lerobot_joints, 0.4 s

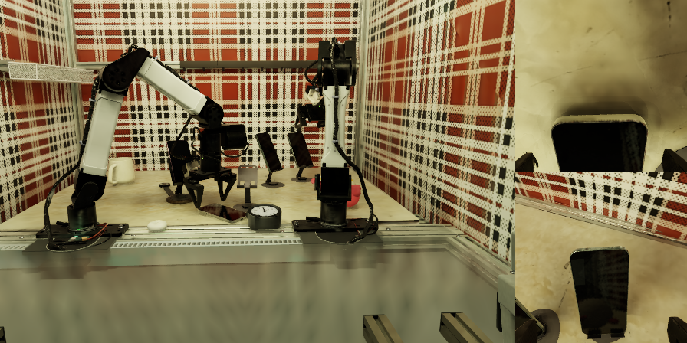R joints -12 99 80 -21 -29 -19, 489 -323 212, 75 33 -57, 38 -92 -4, 89. L joints -64 107 72 -55 -3 -109, 154 9 35, 3 3 -100, 70 -71 0, 89. Camera -896 -86 338, 98 -4 -21, -4 -100 -1
{"right_j1.pos": -11.8, "right_j2.pos": 98.8, "right_j3.pos": 80.2, "right_j4.pos": -20.8, "right_j5.pos": -28.8, "right_j6.pos": -19.0, "right_grip.pos": 99, "left_j1.pos": -64.3, "left_j2.pos": 106.9, "left_j3.pos": 72.3, "left_j4.pos": -55.5, "left_j5.pos": -2.7, "left_j6.pos": -108.5, "left_grip.pos": 99}

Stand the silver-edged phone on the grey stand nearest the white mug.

{"right_j1.pos": -11.8, "right_j2.pos": 98.8, "right_j3.pos": 80.2, "right_j4.pos": -20.8, "right_j5.pos": -28.8, "right_j6.pos": -19.0, "right_grip.pos": 99, "left_j1.pos": -64.1, "left_j2.pos": 106.7, "left_j3.pos": 71.9, "left_j4.pos": -55.0, "left_j5.pos": -1.7, "left_j6.pos": -108.7, "left_grip.pos": 100}
